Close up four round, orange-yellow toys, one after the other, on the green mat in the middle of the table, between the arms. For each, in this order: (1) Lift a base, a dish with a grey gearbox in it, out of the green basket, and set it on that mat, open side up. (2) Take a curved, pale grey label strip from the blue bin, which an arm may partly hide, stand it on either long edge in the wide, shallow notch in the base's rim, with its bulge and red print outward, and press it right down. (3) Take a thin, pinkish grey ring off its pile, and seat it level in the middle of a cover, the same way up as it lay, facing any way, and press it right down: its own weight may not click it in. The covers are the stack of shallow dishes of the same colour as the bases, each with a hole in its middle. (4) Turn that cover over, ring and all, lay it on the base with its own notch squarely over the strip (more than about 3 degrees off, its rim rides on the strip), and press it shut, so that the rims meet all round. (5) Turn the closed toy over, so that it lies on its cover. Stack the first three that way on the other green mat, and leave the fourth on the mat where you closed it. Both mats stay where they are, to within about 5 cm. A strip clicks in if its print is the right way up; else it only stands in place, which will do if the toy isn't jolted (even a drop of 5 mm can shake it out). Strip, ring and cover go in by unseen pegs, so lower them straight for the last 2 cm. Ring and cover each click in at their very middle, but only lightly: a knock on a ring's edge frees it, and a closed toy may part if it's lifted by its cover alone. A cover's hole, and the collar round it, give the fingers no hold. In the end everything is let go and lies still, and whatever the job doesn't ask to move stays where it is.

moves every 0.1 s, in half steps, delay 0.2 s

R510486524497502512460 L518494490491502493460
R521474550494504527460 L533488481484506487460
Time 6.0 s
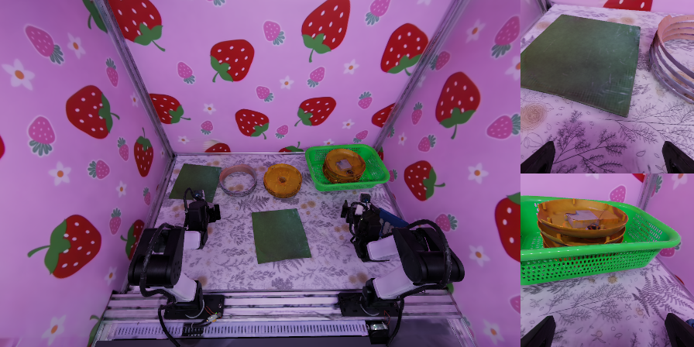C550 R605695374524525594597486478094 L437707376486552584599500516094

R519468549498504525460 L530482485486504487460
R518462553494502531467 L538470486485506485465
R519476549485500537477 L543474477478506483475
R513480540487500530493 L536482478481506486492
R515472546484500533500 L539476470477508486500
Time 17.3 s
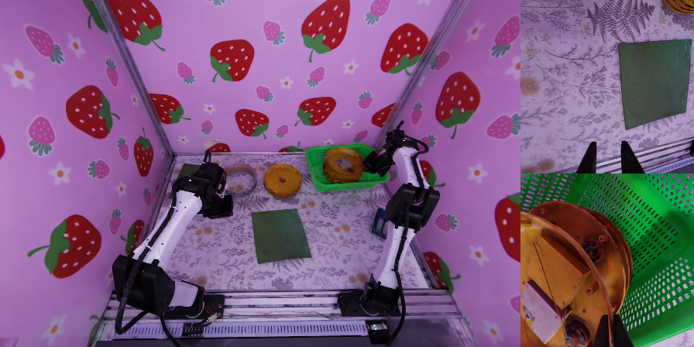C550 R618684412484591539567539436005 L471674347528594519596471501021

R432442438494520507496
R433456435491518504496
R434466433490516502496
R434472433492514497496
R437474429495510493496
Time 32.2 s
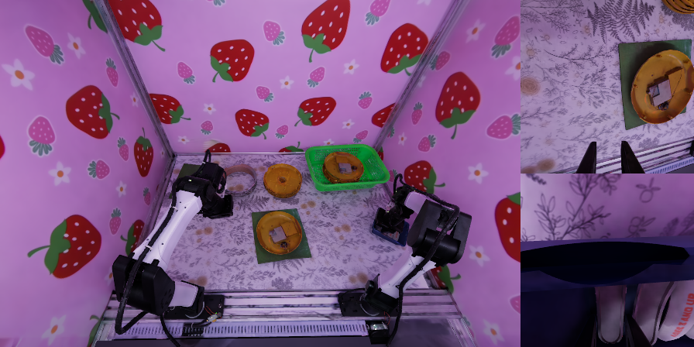C550 R629716353494600503584507447024 L471674347528594519596471501021

R499500498501500502488
R499500498500500500493
R499500498500500500494
R499500498500500500494
R499500498500500500504
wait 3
R499470498 L511504504490490502500
R499440498 L520508511482480503500
R499430498 L523508512480476504500
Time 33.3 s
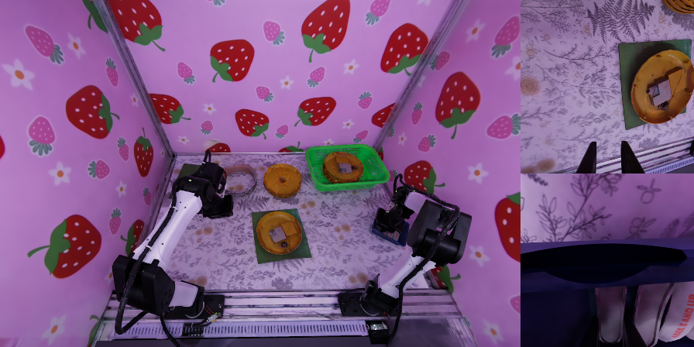C550 R629716353494600504584507447019 L471674347528594519596471501021

R490408511509500501500 L525512513477470508500
R476402515514500503500 L528510510475466508500
R470410511513500505500 L526508510478468509500
R452416516517500508500 L524512509478468509500
R438422518520500511500 L520512507478466509500
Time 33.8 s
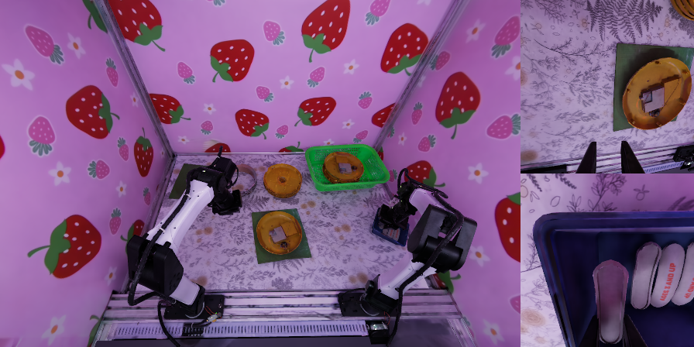C550 R627706353492600506584510447019 L478675351524596511595475517021

R425422519523502514500 L523512508478466509500
R444436516520504511500 L515510504482472508500
R439442511519504514500 L513512501482472508500
R434448509518502516500 L514512503481472511500
R419444509521500519500 L521512504479470511500
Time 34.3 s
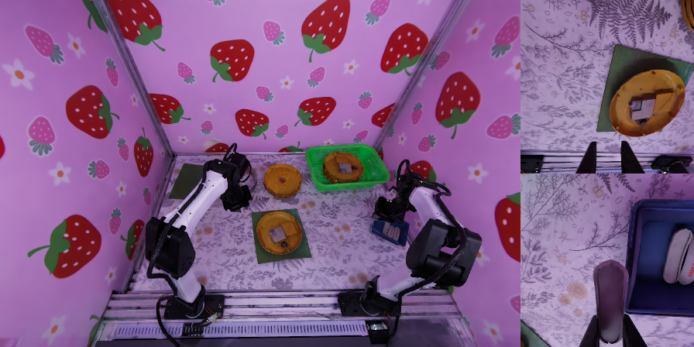C550 R617693356487597519584521451019 L484677354519598505592480535021

R436450508520500515500 L516512502481476511500
R433452507519500518500 L502510495484484509500
R428456509519498520500 L491506489489490509500
R413454511523496523500 L491504489492494508500
R432458514521498519500 L492504491494496507500
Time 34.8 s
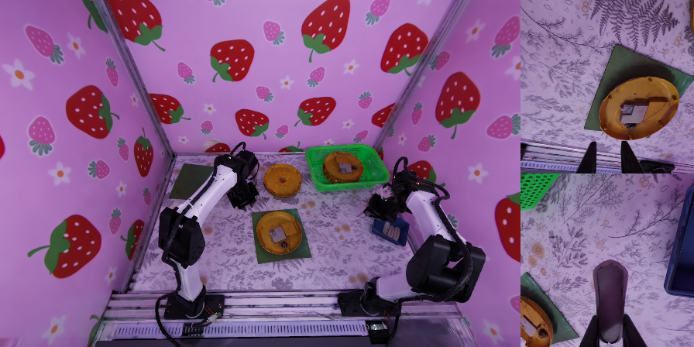C550 R604686356477593528583534455019 L488678356516599499587486547021

R433460520522498521500 L492506492493496505500
R426464525523496523500 L493504494495498504500
R409466526524492526500 L496504495
R432466525522496521500 L497502499
R432466529523496523500
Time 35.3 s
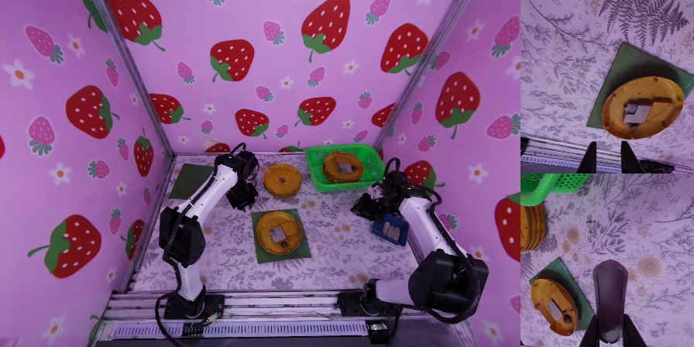C550 R589683356464587534580547462019 L487678355514599497586489550021

R427472533522494525500
R408476533522490530500
R428474531519492524500
R429472533520492526500
R424474535521492528500
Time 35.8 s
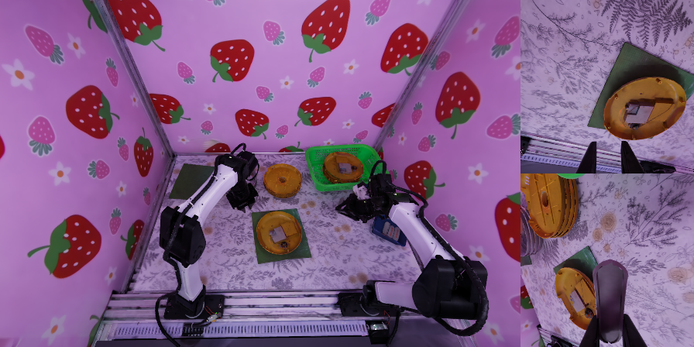C550 R576682357452580537575559470019 L487679355514599496586490550021

R407480531518488531500
R426478530516490526500
R425476532514490527500
R419478529513488529500
R401484523512484534500
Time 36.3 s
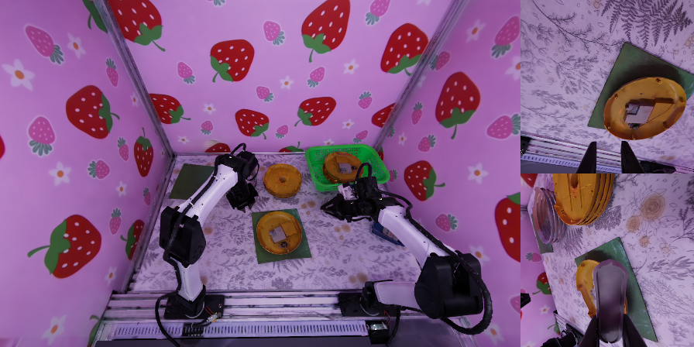C550 R561683359437569536566572479019 L487679355514599496586490550021

R424482522512488528500
R424474522512488528500
R418468522513488529500
R400472517511482535500
R426476515509486527500
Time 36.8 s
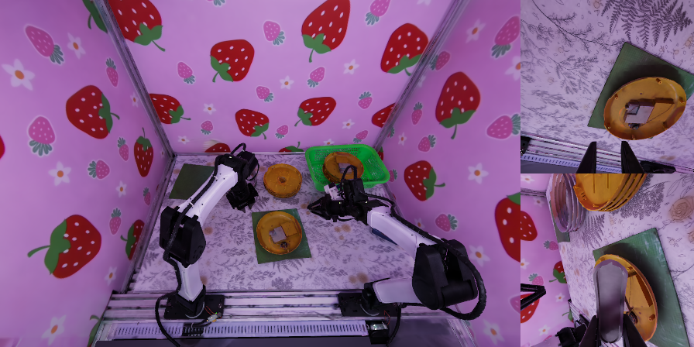C550 R547684360425559531557581485019 L487679355514599496586490550021

R426472515510486528500
R419466513511486530500
R401470508510480533500
R423472507507484527500
R424472506509486527500
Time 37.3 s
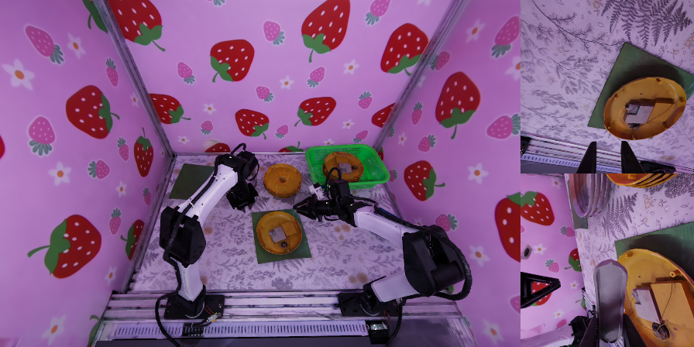C550 R532685360415547522546588489019 L487679355514599496586490550021

R419470504510484528500
R408474498511482530500
R426476501508484525500
R438470503510488524500
R447466503512490523500
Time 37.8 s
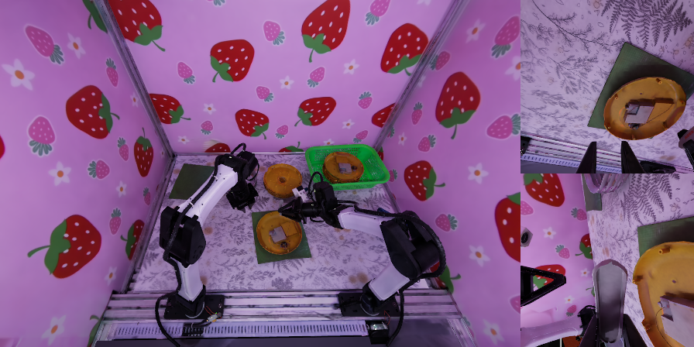C550 R517688357408537511536593491019 L487679355514599496586490550021

R446468501513490520500
R452472501512490519500
R458472503512492517500
R464470507512494517500
R466470506511494515500
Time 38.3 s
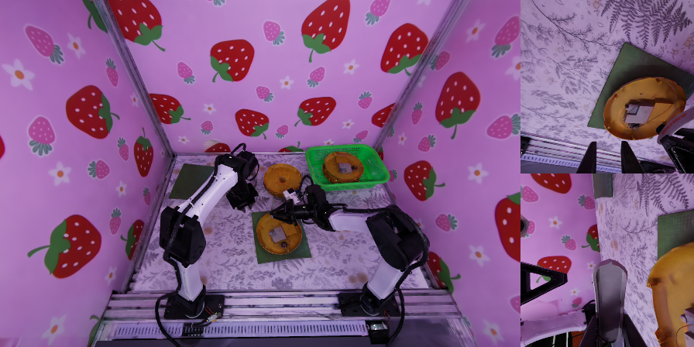C550 R510688355405530506530595493019 L487679355514599497586490550021

R467472505511494515500
R467472505511494515500
R467472505511494515500
R473470507510496513500
R478468509511498510500
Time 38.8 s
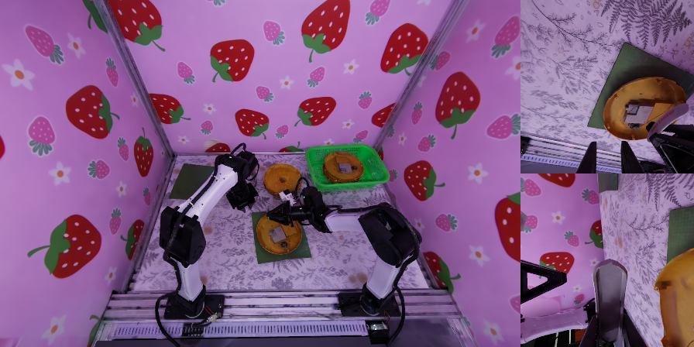C550 R506689354404526503526596494019 L487679355514599497586490550020

R481468512511498510500
R484468513510498509500
R483468512510498509500
R483470512510498509500
R485474511510498509500
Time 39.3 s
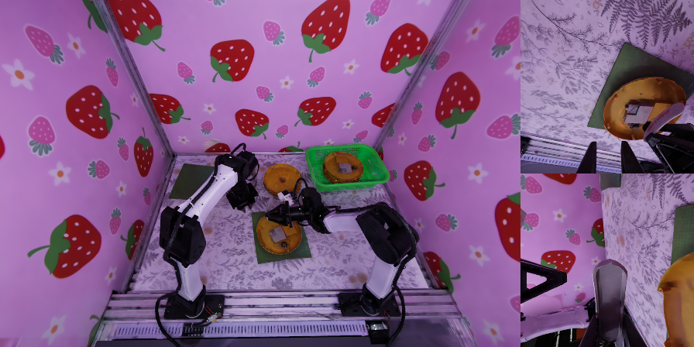C550 R505689353403525502525597494019 L487679355514599497586490550020

R490482507507500506500
R495492504
hold
hold
hold
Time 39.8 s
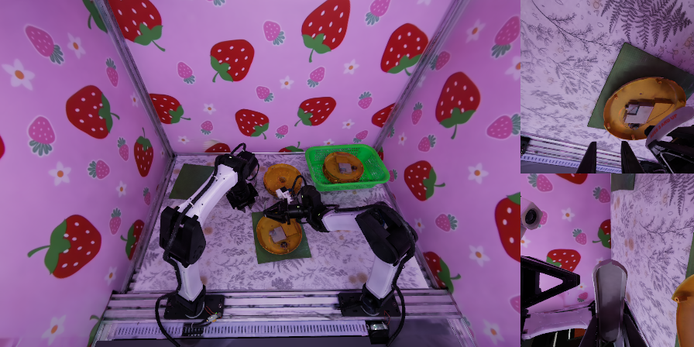C550 R503685355402521502521598499019 L487679355514599497586490550020

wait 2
R501502502519496498500
R501502502539492499500
R501502502575486498500
R502504499605480496500
R502504499625476496500
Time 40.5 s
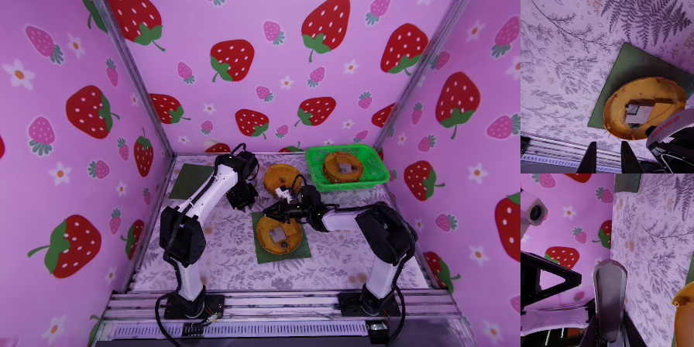C550 R503685355402521502521597509019 L487679355514599497586490550020

R502504499636474496500
R502504499642472496500
R502504499644472495500
R502504499644472495500
R502506499644472495500
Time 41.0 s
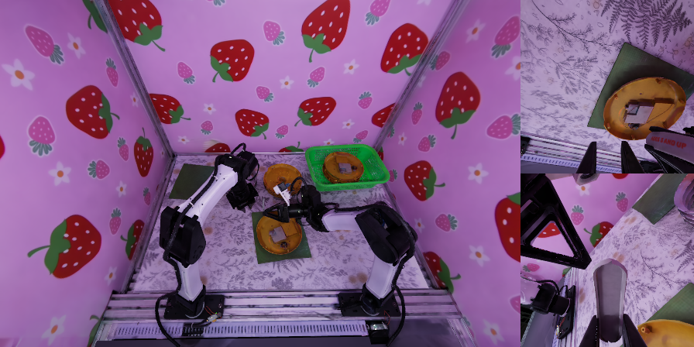C550 R503685355402521502516566574019 L487679355514599497586490550020

R502506499644472495500
R502504499644472495500
R502506499644472495500
R502506499644472495500
R502506499644472495500
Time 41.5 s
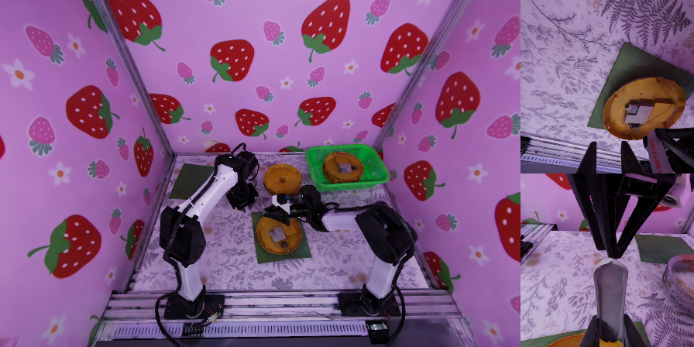C550 R503685355402520503500486599019 L487679355514599497586490550020

R502506499643472493500
R502506499641472494500
R502508499641472494500
R504508498619476494500
R503510497600480494500
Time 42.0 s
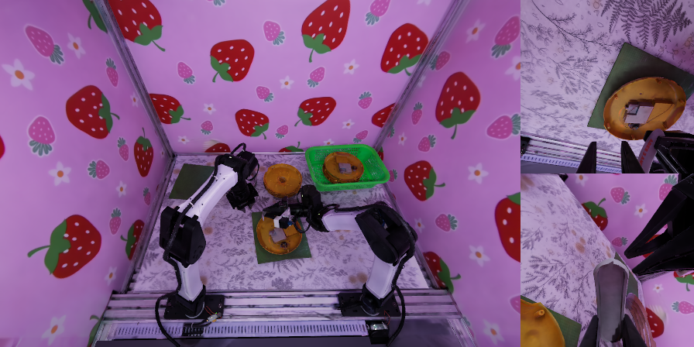C550 R503685355402520503484416551019 L487679355514599497586490550020

R503510497564486496500 L519496488503516501500
R503512497537492495500 L535492476507532501500
R503512497516496497500 L549492468511544500500
R503512497507498497500 L546492469513544499500
R503512497 L531492480513536499500
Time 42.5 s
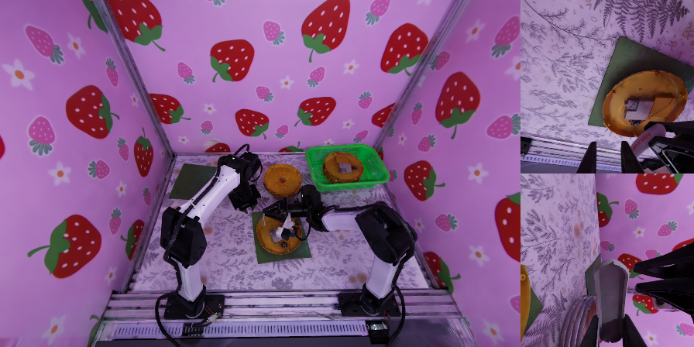C550 R503685355402520503481402502019 L490678353514599496590489542020

R503512497 L519494483511528500500
R503512497 L513496486511524500500
R503510497494500496500 L513498484509520501500
R503510497494500496500 L511496484509518501500
R503510497494500496500 L510492487509516501500
